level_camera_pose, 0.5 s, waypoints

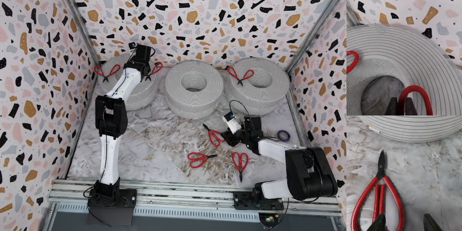R 259 884 451, -40 72 56, 81 -1 59, 42. L -187 754 761, -30 61 73, 92 -1 39, 9. Camera 931, 0 85 52, 100 0 0
R565721363460572556581499559042 L453688440470561573592499539009

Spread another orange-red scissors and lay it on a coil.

R564721362459572556580500559042 L451693441466562571591502542000
